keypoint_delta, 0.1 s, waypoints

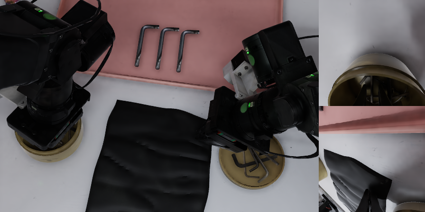R 86 683 286, -57 81 9, 80 58 -16, 0. L -146 684 286, -15 99 -3, 54 11 83, 15. Camera 701, 2 90 44, 100 -3 0

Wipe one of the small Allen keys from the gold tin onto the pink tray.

R500502500506504501506503501 L500502500492498488509502514
